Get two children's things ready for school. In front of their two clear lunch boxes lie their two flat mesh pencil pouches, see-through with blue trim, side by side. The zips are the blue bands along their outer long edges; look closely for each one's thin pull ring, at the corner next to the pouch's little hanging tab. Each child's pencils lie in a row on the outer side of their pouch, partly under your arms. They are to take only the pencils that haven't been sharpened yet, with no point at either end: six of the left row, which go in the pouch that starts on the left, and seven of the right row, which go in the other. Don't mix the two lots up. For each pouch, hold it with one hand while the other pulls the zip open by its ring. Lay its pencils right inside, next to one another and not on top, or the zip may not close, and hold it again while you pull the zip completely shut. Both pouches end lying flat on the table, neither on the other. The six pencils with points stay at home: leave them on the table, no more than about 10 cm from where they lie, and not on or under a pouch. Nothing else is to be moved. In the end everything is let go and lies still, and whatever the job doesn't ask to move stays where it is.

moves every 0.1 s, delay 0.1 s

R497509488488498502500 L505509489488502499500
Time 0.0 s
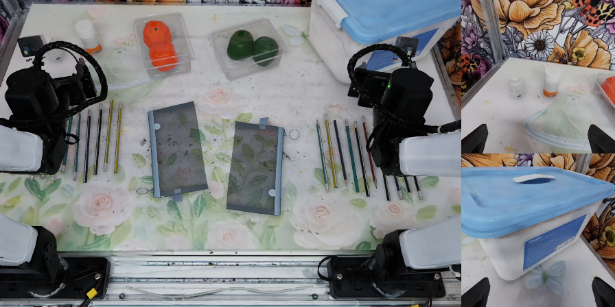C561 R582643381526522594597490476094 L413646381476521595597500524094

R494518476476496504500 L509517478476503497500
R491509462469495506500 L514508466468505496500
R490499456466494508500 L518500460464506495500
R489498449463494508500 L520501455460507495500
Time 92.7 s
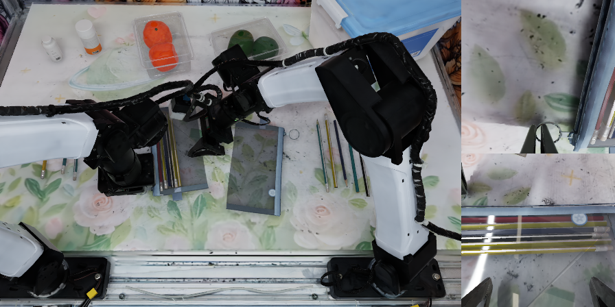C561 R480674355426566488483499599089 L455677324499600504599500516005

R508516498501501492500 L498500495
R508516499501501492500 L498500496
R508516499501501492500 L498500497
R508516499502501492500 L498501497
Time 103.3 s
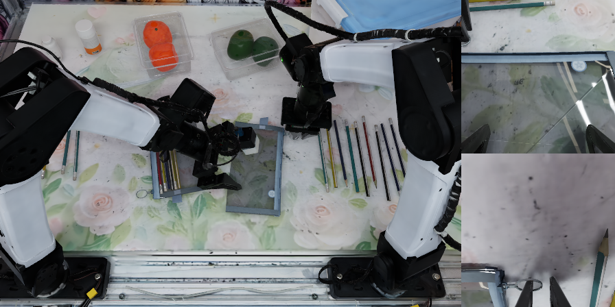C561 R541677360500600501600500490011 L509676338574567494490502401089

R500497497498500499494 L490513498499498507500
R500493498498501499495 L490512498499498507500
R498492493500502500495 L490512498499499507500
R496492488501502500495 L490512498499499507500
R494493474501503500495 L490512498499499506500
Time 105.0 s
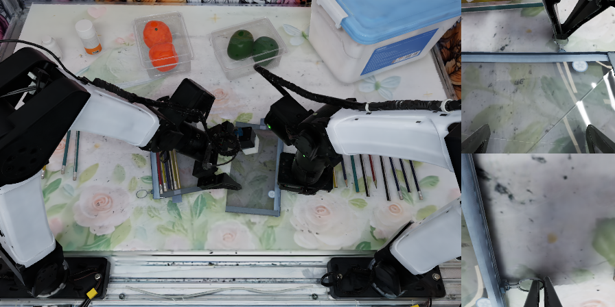C561 R537677325501600502599500487006 L509676338575566494490502401089

R497495473 L491512498499499507500
R498495478498502500495 L491512498499499507500
R498495481 L491512499499498506500
R498495484498500500495 L491512499500499506500
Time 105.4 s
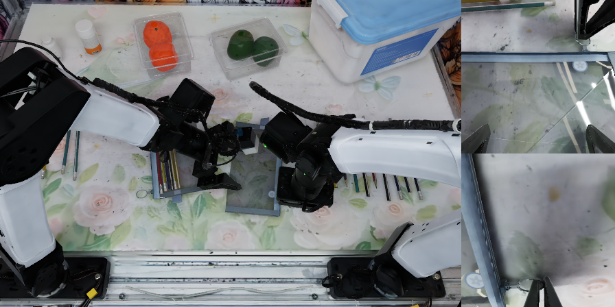C561 R537677318501600502599499488006 L509676338575566494490502401089

R498496486 L491512499499499506500
R498496487499499501495 L491512498499499507500
R497496487499499501495 L491512498499499507500
R497496487499498501495 L491512499499499507500
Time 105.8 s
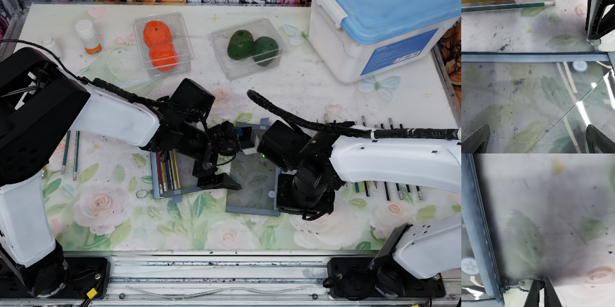C561 R536677315501600501599499490006 L509676338575566494490502401089

R497496491 L491512499499498506500
R498496495 L491512499500499506500
R498496495 L491512499500499506500
R498496495 L491512498499499507500
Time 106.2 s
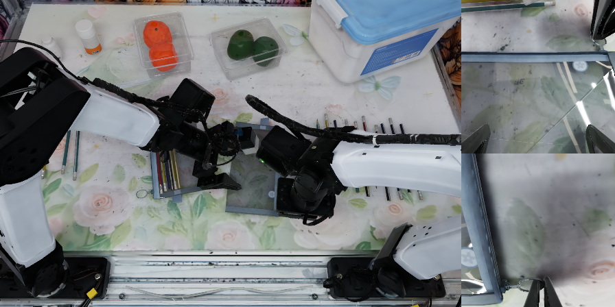C561 R536677313501600502600499491006 L509676338575566494490502401089

R498496495 L490512498499499507500
R498496495 L490512498499499507500
R498496495 L491512499499499506500
R498496495 L491512499500498506500
R499497496 L491512499500498506500
R499498497 L491512499499498507500
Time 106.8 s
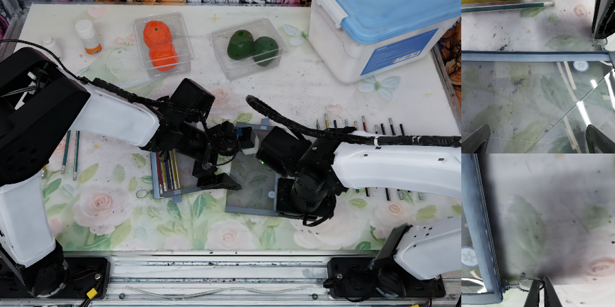C561 R536676313501600502600499490006 L509676338575566493490502401089

R499498497 L491513499499498507500
R499499497 L490513499499498507500
R499499498 L490513499499498507500
R499499498 L490513499499498507500
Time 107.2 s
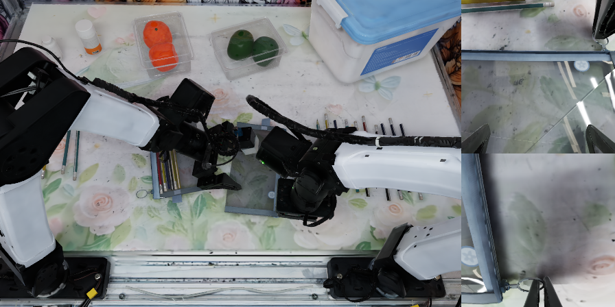C561 R536676313501600502600500491006 L509676338575566493489502401089

R499499498 L491513499499498507500
L490513499499498507500
L490513499500498507500
L490513499500498507500
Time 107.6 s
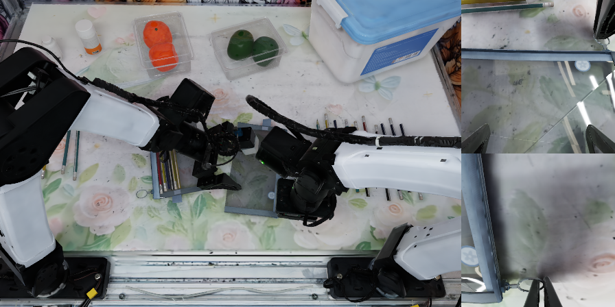C561 R536676312500600501600500491006 L509676338575566493489502401089

R502501499500500499514 L490513500500498507500
R503502499499500499511 L490513500499498507500
R505498498499500498508 L490503496498498509500
R505493506503501498500 L489494491496499510500
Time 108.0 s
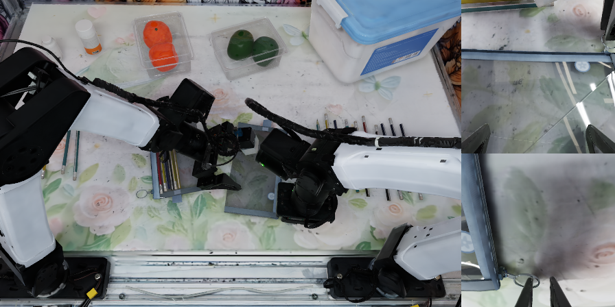C561 R536676309501600495600499492016 L509676338575566493489502401089

R502488512506498499500 L489485493497499509500
R498483517508495500500 L488477493498501506500
R504485537510492502500 L487475501
R514490554510490502500 L486475510499502498500
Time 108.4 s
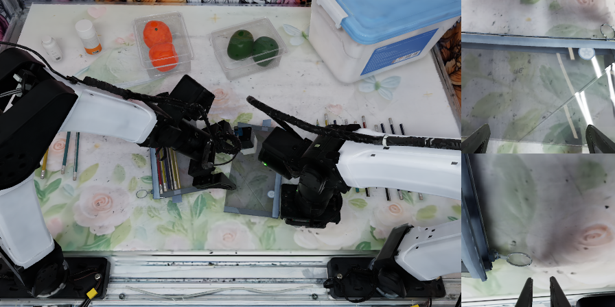C561 R537672307502600492600498494016 L505675337568573494491500400089

R525494569510492501500 L492476515501501495500
R529497575510491500500 L504473517503502491500
R531500575510490498500 L514470512505503489500
R534501574510490497500 L518470509504504489500
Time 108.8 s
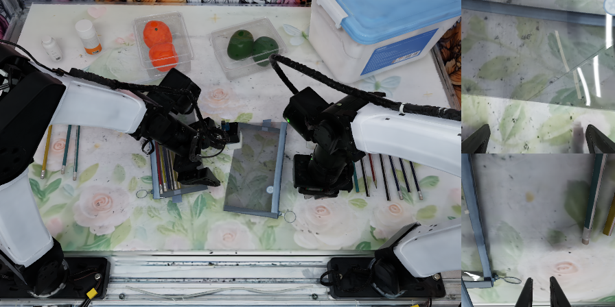C561 R544669323498600493600502496016 L497677340563577494495497400089

R536503574509491497500 L518471506504504489500
R538504575509493496500 L519471506504504489500
R534505566509496495500 L519471506503504489500
R529505555509499495500 L519470506503504489500
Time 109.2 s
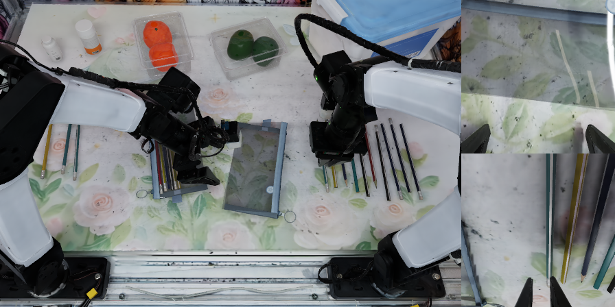C561 R553669341496600493600504499016 L497676341563578495495497400089

R522505539508499494500 L518472504503504489500
R517505528508499494500 L514478500501504491500
R514505522507500494500 L509483497501503493500
R514505520507501494500 L507488499501502495500
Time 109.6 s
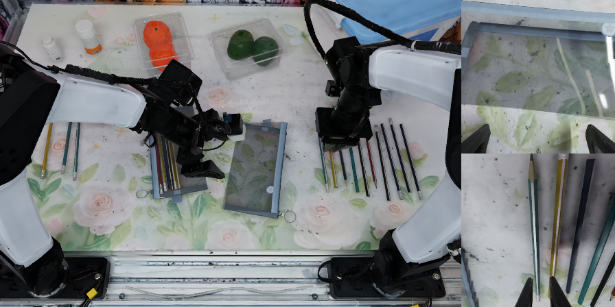C561 R555669347495600494600505500016 L500672343567574495493500400089

R514505520507501494500 L504492500501501496500
R514505520507501494500 L503497500
R512504519507501494500
R509502516506500496500
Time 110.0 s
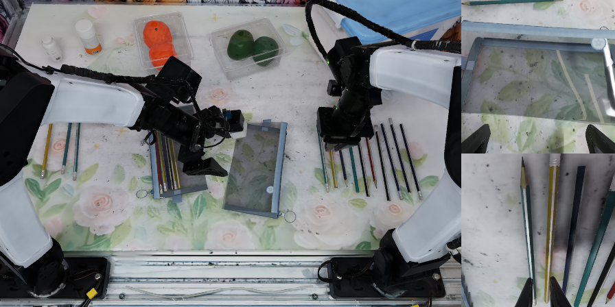C561 R557670349497600496600503500016 L501669342570571495492501400089

R505500511505500497500 L499502500
R503500506503500499500 L498502500
L498502499
L498502499
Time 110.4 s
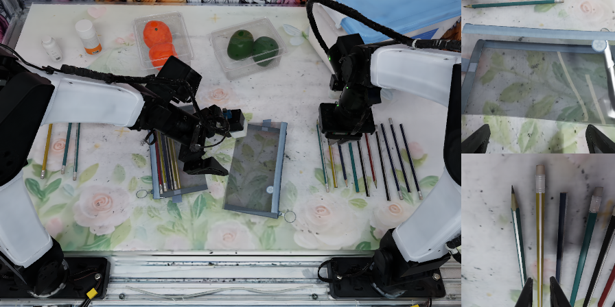C561 R559671352501600501600499500016 L502669343571571495492502400089

R499500498 L498502499
R499500497 L498502499
R499500497 L498502499
R500500497 L499502499
R499500498 L498502499
R499500498 L499502499
L499502499
L499502499
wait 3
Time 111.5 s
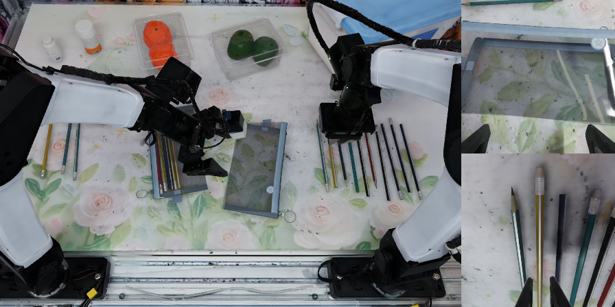C561 R559671353501600501600499500016 L501669342570571495492501400089

hold
R499507502501500500500 L499505502501504500500
R497513505502501500500 L499510502503508498500
R497517504 L500519503502507499500
R498520502 L501527503500504500500
R500518499499500500500 L504525500498502500500
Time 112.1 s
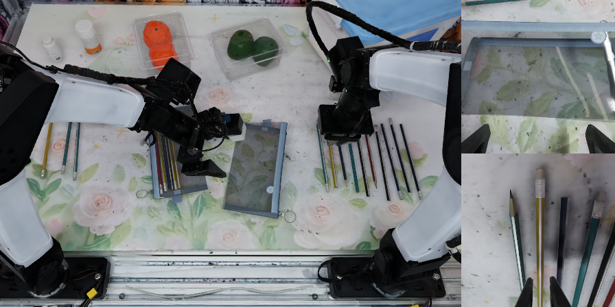C561 R559673353501600502600500500016 L501672342570571494488503401089

R500515497498500499500 L506517496498502500500
R500510498 L505511496
R500507499 L503509496
R500506499 L502510496497502501500
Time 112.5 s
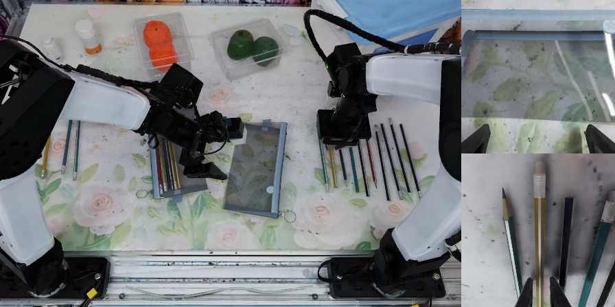C561 R559676352501600501600499500016 L502675343570571494488503401089

R500505499 L501510496497501501500
R500505499 L501510496497501501500
R500505498 L501509496497501501500
R499504498 L501508496
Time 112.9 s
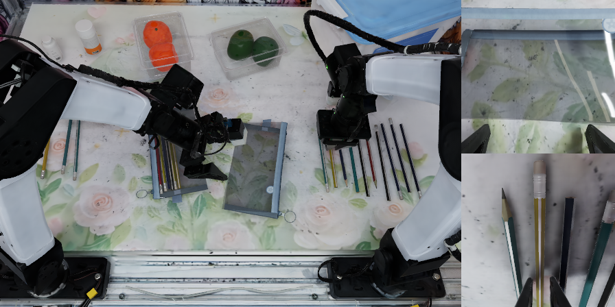C561 R559676352501600501600499500016 L502676343570571493488503401089

R499503499 L501504498
hold
hold
hold
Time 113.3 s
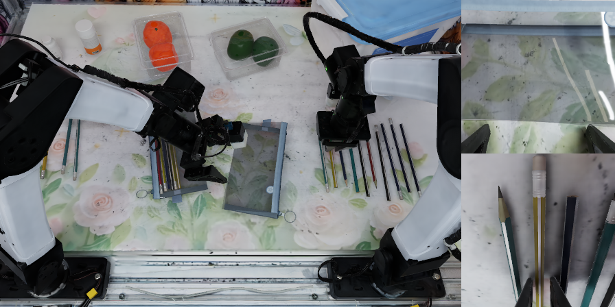C561 R559677352501600500600499500016 L502677342569572492487501401089

R499501500500500500484
R499501500500500500484
R501500499500500500494
R501500499500500500495
